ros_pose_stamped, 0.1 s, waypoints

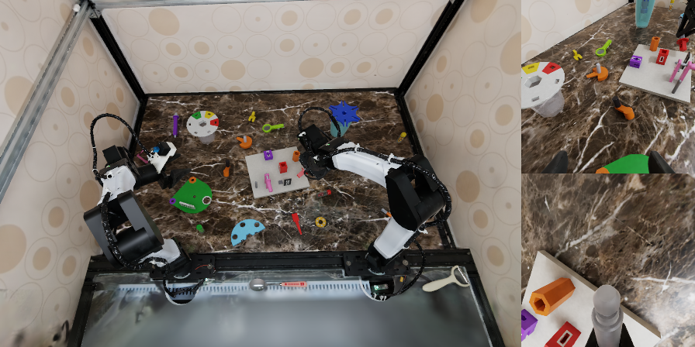R 332 -126 68, 38 3 -92, -71 -63 -31, 14. L 299 306 162, 55 -72 -41, -81 -58 -7, 63. Camera -150 43 923, 47 1 -88, -2 -100 -2
right_pose: {position: {x: 0.3317, y: -0.1264, z: 0.0682}, orientation: {x: -0.886, y: 0.421, z: -0.170, w: 0.097}}
right_gripper: {position: 0.0137}
left_pose: {position: {x: 0.2986, y: 0.3061, z: 0.1621}, orientation: {x: 0.740, y: -0.399, z: 0.494, w: 0.222}}
left_gripper: {position: 0.0635}

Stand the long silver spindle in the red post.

right_pose: {position: {x: 0.3502, y: -0.1145, z: 0.1035}, orientation: {x: -0.883, y: 0.350, z: -0.293, w: 0.109}}
right_gripper: {position: 0.0000}
left_pose: {position: {x: 0.2678, y: 0.2881, z: 0.1769}, orientation: {x: 0.699, y: -0.454, z: 0.461, w: 0.305}}
left_gripper: {position: 0.0610}
